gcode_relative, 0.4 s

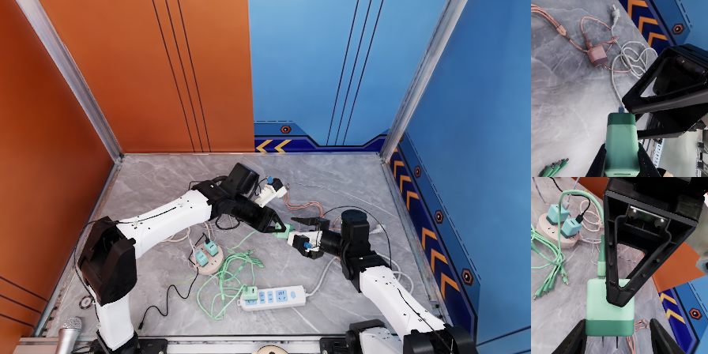R 277 -141 176, 51 80 -31, 71 -19 68, 57. L 280 -100 185, -8 -77 -63, -65 -43 62, 25. Camera -124 -61 875, 65 0 -76, 0 -100 0

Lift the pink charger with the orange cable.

T1 G91 G1 X-3.8 Y-22.6 Z0.8 A2.2 B5.2 C-9.3 S57.4
T2 G91 G1 X-15.1 Y4.2 Z-8.3 A6.2 B3.6 C4.4 S14.0
